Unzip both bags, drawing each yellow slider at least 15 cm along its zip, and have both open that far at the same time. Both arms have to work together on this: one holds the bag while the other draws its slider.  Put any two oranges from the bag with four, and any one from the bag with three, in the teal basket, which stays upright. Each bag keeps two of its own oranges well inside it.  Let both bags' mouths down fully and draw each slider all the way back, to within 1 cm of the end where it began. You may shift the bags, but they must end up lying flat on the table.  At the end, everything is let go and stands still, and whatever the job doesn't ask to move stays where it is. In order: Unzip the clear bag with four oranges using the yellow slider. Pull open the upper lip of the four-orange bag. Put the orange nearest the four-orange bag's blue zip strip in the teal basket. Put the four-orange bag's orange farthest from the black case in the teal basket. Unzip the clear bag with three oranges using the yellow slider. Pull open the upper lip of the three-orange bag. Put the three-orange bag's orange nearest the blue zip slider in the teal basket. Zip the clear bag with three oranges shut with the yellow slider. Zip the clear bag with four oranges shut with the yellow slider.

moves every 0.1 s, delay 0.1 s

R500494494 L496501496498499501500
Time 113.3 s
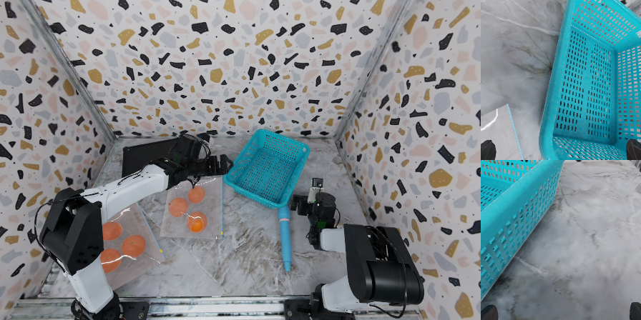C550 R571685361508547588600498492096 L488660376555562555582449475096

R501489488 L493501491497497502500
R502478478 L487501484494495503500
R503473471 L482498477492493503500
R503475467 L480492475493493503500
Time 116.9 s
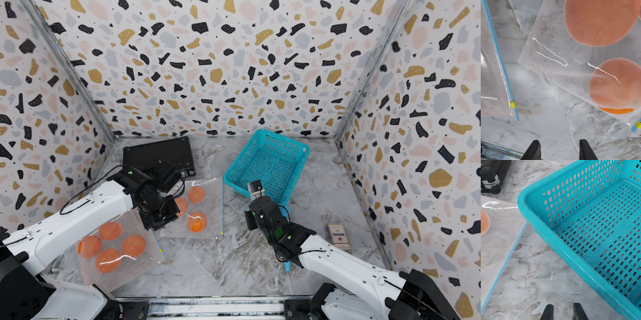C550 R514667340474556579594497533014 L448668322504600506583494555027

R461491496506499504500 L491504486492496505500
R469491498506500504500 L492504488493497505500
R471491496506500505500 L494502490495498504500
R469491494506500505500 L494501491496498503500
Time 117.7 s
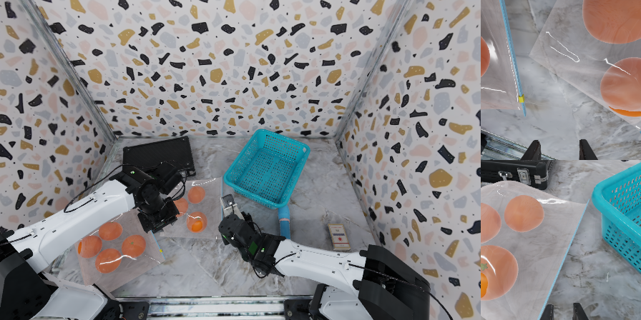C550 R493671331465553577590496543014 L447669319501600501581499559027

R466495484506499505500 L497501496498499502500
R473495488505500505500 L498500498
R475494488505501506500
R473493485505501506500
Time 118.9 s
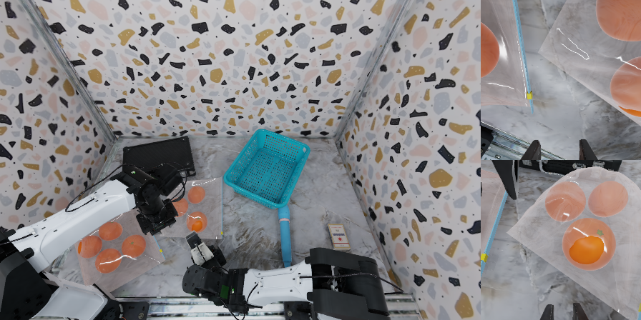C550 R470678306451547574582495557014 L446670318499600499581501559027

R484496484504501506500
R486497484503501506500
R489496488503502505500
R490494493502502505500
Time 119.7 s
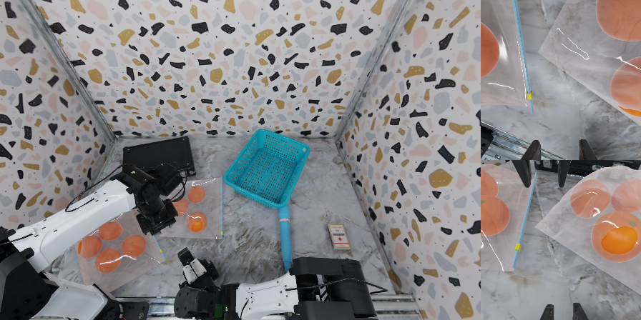C550 R465680298447543573580497560014 L446670318499600499581501559027

R493496495502502503500
R494495497502503503500
R495495499502503503500
R497495501502503503500
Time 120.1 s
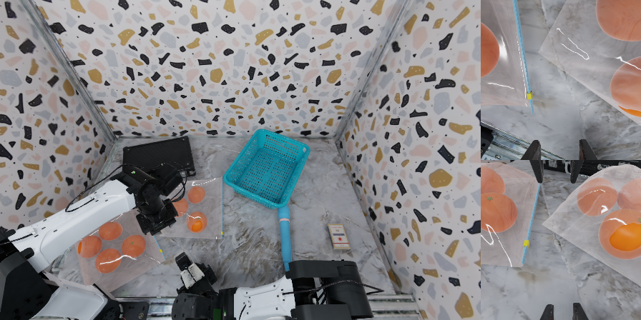C550 R463680296446543573579497561014 L446670318499600499581501559027

R497495502502503503500
R498495502502503503500
R498496502502503502500
R498497501501502502500
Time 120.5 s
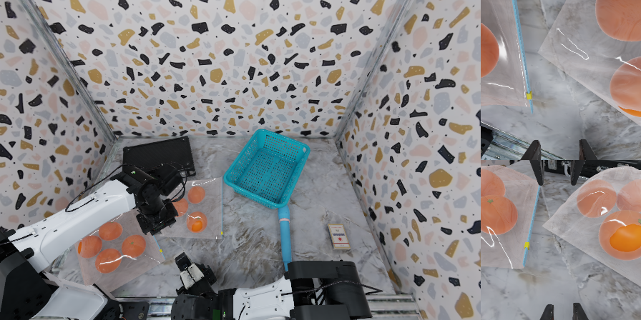C550 R463680296446541574580498560014 L446670318499600499581501559027

R498497501
R499498500
hold
hold
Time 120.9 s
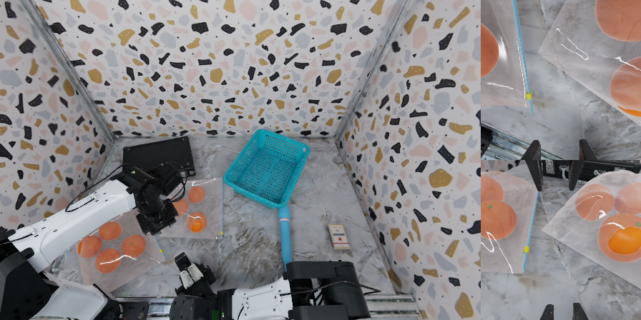C550 R463679296447540575581499559014 L446670318499600499581501559027

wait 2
R493506499501499500500 L496504496
R487511498502499501500 L492507493
R477519497504498502500 L486514488498500499500
R472521497505498503500 L483517484
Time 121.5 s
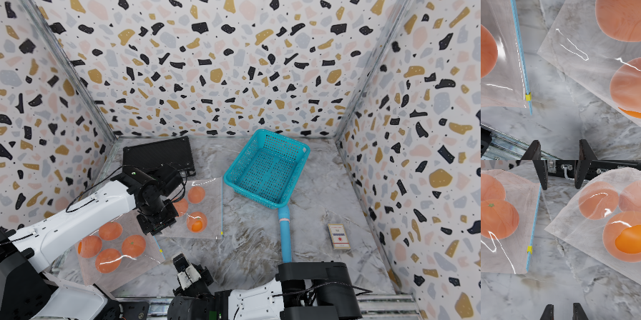C550 R460683296446539575581498559014 L445672317499600498581502559027

R471517497505498504500 L484516485498500498500
R478508499504498504500 L490511489499501497500
R482502502504499504500 L493510491497501495500
R484501504503499504500 L495511492496500494500
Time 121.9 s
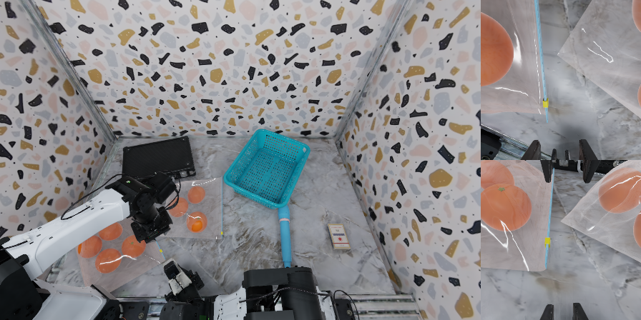C550 R452689295444535575580498560014 L441676314500600497580502560027

R486505505503499502500 L495512491494500494500
R489507505 L496511491495500494500
R491506504 L498510492495501495500
R492505505 L498509492495501496500
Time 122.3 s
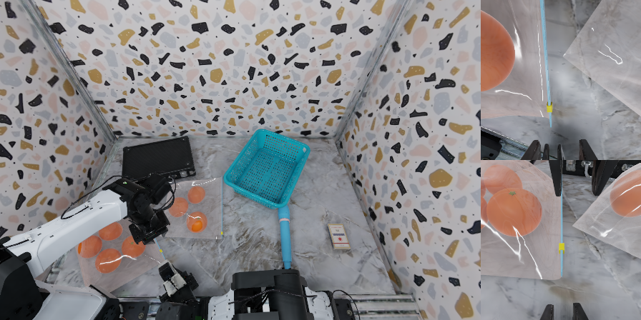C550 R447691295443533575579499561014 L439679313504600493579502561027

R493504506 L498509492495500496500
R495506508 L497511491495500496500
R495507510 L496513490494500496500
R497506509 L497511491494500497500
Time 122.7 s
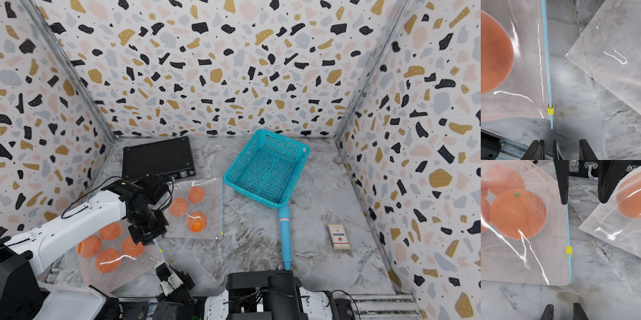C550 R445692296443532576580500560014 L439680312506599490579501561027

R498504506 L499507493495500497500
R499503503 L500506493496501498500
R499503502 L499504493497501498500
R499503502 L499504493497500498500
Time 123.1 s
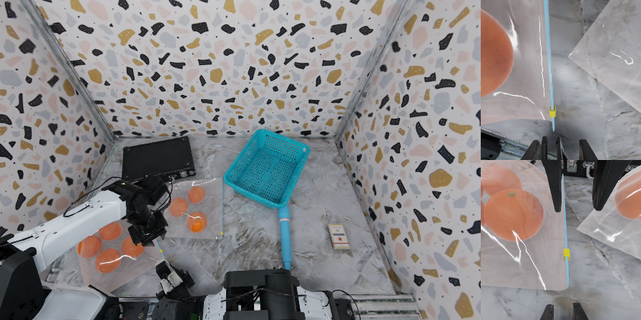C550 R445693297443531576580499560014 L439681312508599489579501561027

R499503502 L498504493497500499500
R499503502 L499504494
R500502502 L499502496
R500502501 L500501498
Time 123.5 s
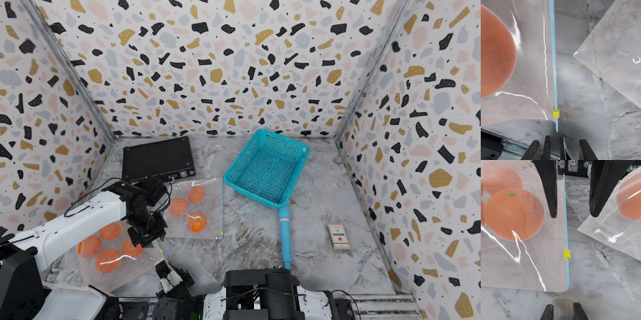C550 R445693297443532575579498561014 L438682311508599487579502561027

hold
hold
hold
hold
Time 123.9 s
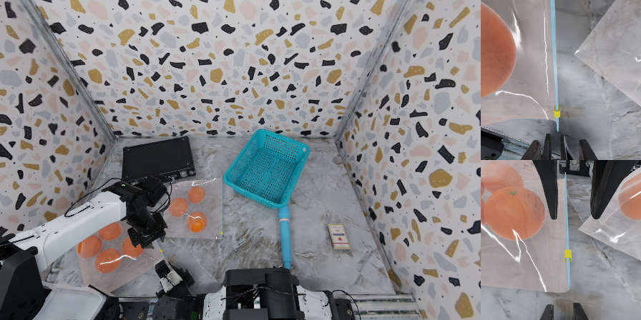C550 R445693297442532575579498561014 L438682310508599487579502561027

R501501501 L500503499
R500502503 L501506498
R499503506 L503513495
R498503508 L505517495
R498501506 L505514497
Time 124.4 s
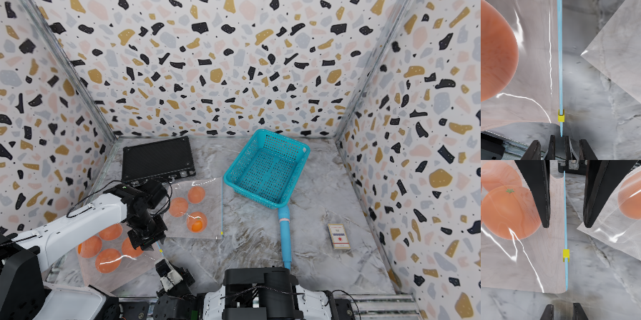C550 R445695299443533575579498561014 L438686308508599485580503561027

R496499505 L506512500
R494497503 L506511502503499499500
R494497504 L506512500
R495497503 L506509500
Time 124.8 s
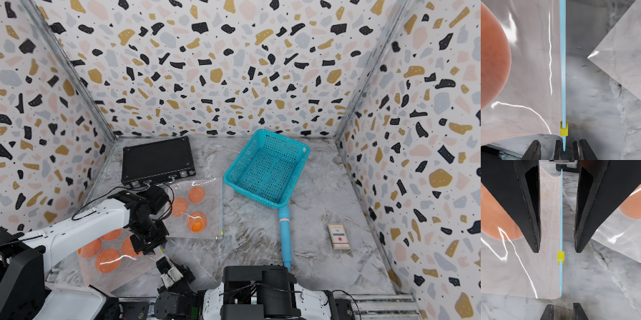C550 R444695300443533575579498561014 L438690307508599486580502560027

R495497503 L505508501
R494497503 L504508501
R494498504 L503510500
R495498503 L503507500
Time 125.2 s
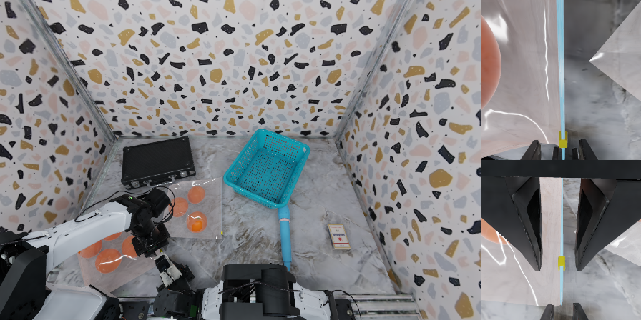C550 R443695301443533575579498561014 L439692307508599487580501560027

R496498502 L503506501
R496497502 L502505500
R496497501 L502504500
R497497501 L502503500
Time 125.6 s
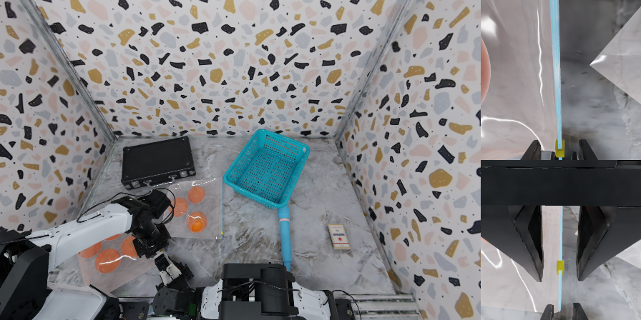C550 R443695302443533575579498561014 L439694307509599487580500560027

R497498500 L502502500
R497498500 L502502500
R498498500 L502502499
R498498500
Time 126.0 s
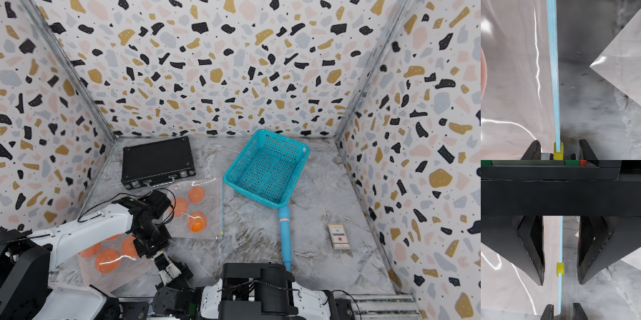C550 R443695302443533575579498561014 L440694307509599487580501560027

hold
hold
hold
R500500500500500501495 L500500500500500500495
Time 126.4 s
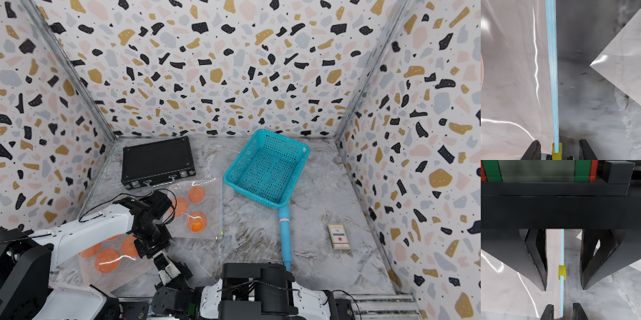C550 R442694302443533575579498561014 L440694307509599487579501561027

R500500500500500501495 L499500500500500500495
R500500500500500500495 L499500500500500500492
R500500500500500500495 L499500500500500500492
R501501500500500500495 L500500500500500500492
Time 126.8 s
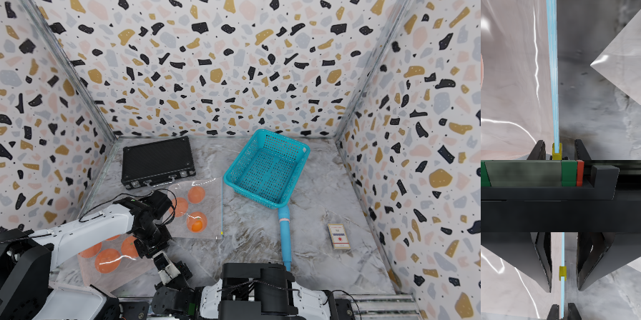C550 R442694302442532575579499561003 L440694307509599487579501561016

L500499500500500500493
L500500500500500500494
L500500501500500500495
L501500501500500500495
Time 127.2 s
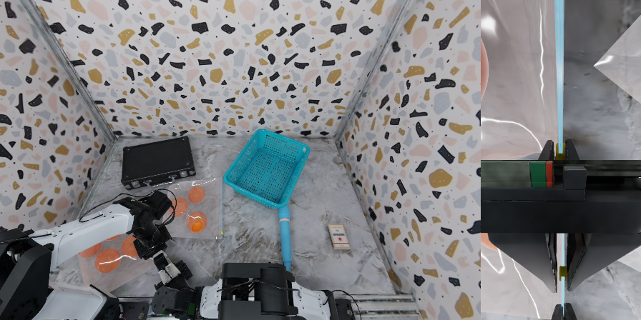C550 R442694302442532575579499561001 L439694306508599487579502561006

R500501500500500500506 L501499501500500499495
R500500500
hold
L501499501500500500506
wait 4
R500501500 L497499505
L494499509
L485499519503500502500
L478499527505500503500
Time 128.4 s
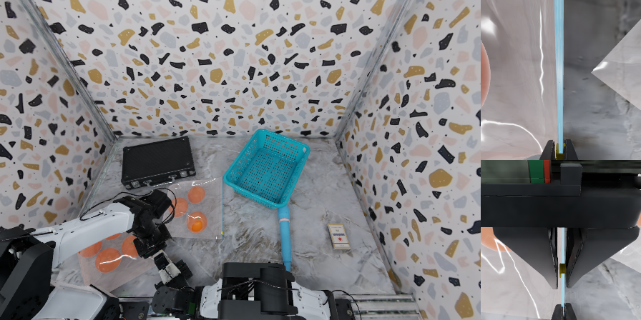C550 R442694303442532575579499561001 L438694308508599487579502561005

L473499534509501506500
L469499539512501509500
L475499532511501509500
L471499536514501512500
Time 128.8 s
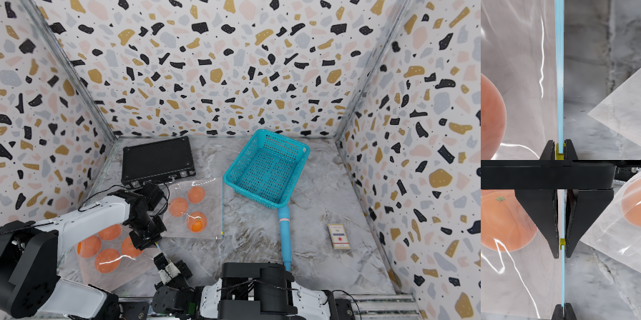C550 R442694302442532575579499562001 L433694315507599490579501561005

L467499542516501514500
L471499537514501512500
L469499540515500513500
L469499540515500513500
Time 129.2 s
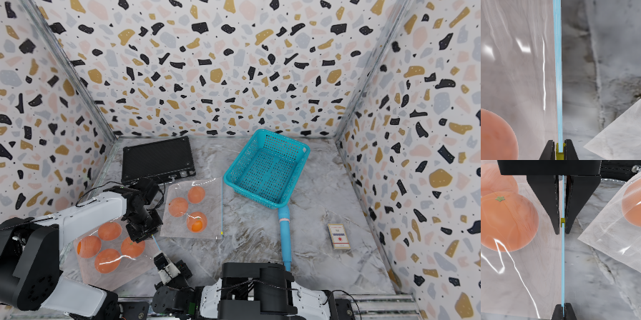C550 R442694302442532575579499562001 L427695322501600498580500561005

L470499538515500513500
L471499536514500512500
L474499533513500511500
L476498530511500510500
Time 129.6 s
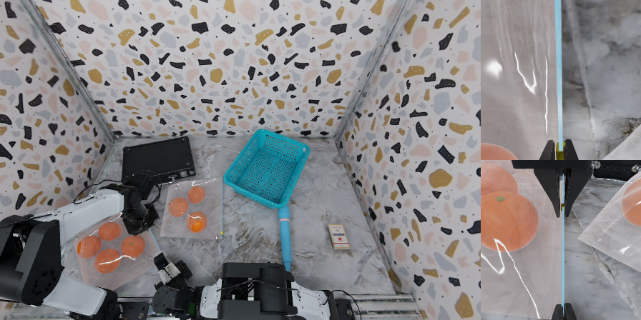C550 R442694302442532575579499562001 L421695330495600506580500561005

L479499527510500510500
L481499524509500509500
L483499521509500508500
L483499521509500508500
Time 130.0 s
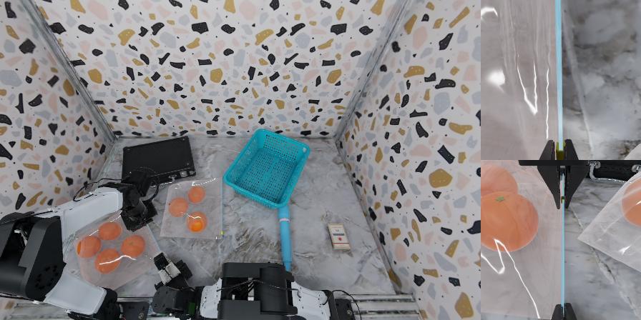C550 R442694302442532575579499562001 L419695333492599510580500561005

L483499521509499508500
L484499520508500508500
L485499518508500507500
L487499516507500506500
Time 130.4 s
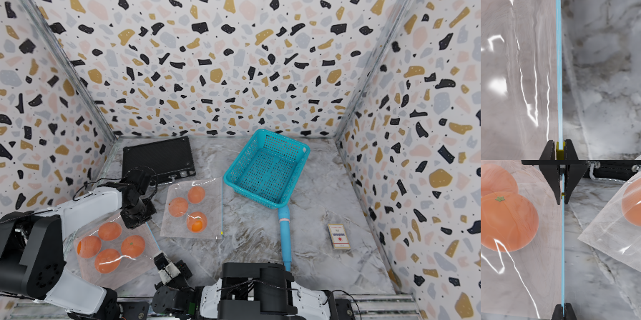C550 R442694302442532575579499561001 L417695336489599513580500561005

L488499515506499506500
L489499513505500506500
L490499511505500505500
L490499511505499505500
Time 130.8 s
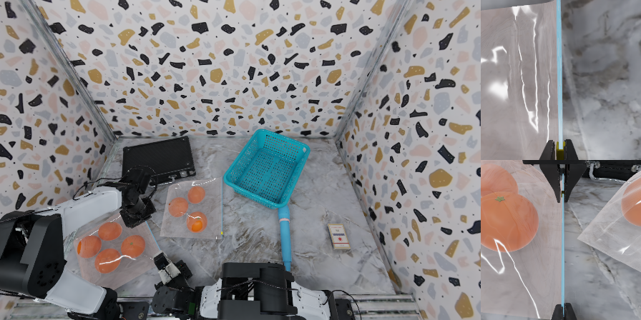C550 R442694302442532575579499561001 L416695337488598514580501560005

L490499510505499505500
L491499510505499505500
L493499507504499504500
L495500504502500503500
